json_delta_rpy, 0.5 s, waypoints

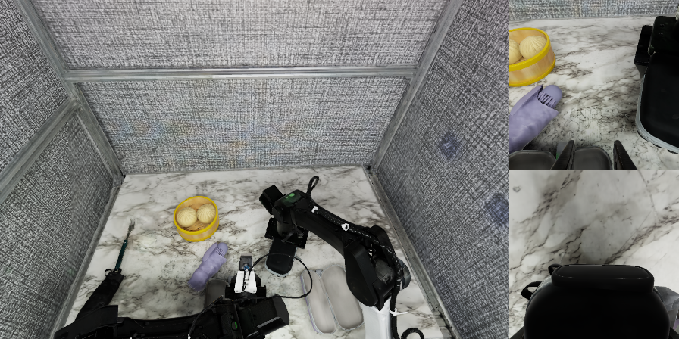R 356 -115 73, 12 -9 -99, -39 -92 4, 83. L 225 23 137, 90 -4 -44, -5 -100 -1, 31. Camera -64 19 864, 69 -4 -72, -5 -100 1

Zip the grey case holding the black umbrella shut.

{"right": {"position": {"x": -3.0, "y": -2.7, "z": 26.0}, "rotation": {"roll": 0.7, "pitch": -3.3, "yaw": -18.4}, "grip": 0.45}, "left": {"position": {"x": -27.2, "y": -52.7, "z": 2.3}, "rotation": {"roll": 0.4, "pitch": -0.1, "yaw": -0.5}, "grip": 0.32}}
